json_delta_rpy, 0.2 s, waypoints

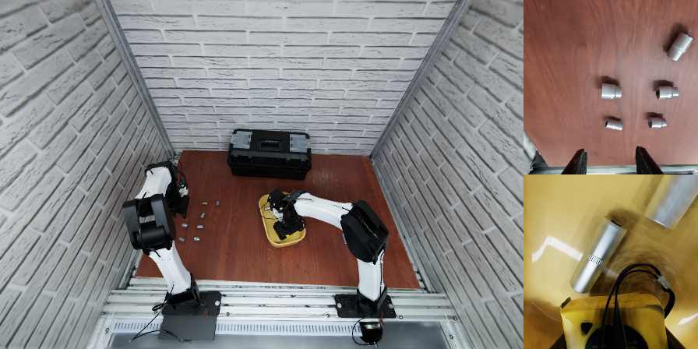R 258 -44 35, -5 1 -100, 55 -84 -4, 57. L 303 406 98, -20 0 -98, -3 -100 0, 39. Camera -113 66 891, 63 0 -78, 1 -100 1

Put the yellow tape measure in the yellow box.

{"right": {"position": {"x": 1.1, "y": 3.2, "z": -1.7}, "rotation": {"roll": 1.9, "pitch": -1.6, "yaw": -0.5}, "grip": 0.50}, "left": {"position": {"x": -0.2, "y": 0.0, "z": -0.8}, "rotation": {"roll": 0.1, "pitch": -0.2, "yaw": 0.2}, "grip": 0.43}}
